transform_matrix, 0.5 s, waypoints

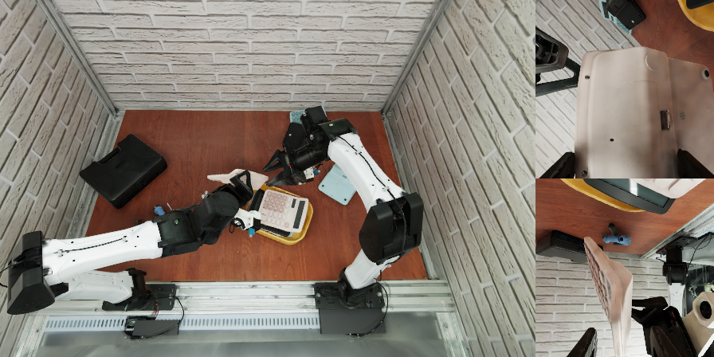R 275 -69 243, -14 80 -58, -98 -20 -4, 43. L 250 18 257, 89 -29 -34, -6 68 -73, 75. Camera -122 -48 911, 50 -2 -86, -1 -100 2
right matrix: 0.145 -0.979 -0.144 0.275 -0.561 -0.201 0.803 -0.069 -0.815 -0.036 -0.578 0.243; gripper: 0.043
left matrix: -0.444 -0.062 0.894 0.250 -0.673 0.682 -0.287 0.018 -0.592 -0.729 -0.345 0.257; gripper: 0.075

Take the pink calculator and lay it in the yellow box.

right matrix: 0.133 -0.985 -0.110 0.274 -0.574 -0.167 0.802 -0.046 -0.808 -0.044 -0.588 0.224; gripper: 0.044
left matrix: -0.445 -0.063 0.893 0.251 -0.672 0.683 -0.286 0.018 -0.592 -0.727 -0.346 0.256; gripper: 0.060
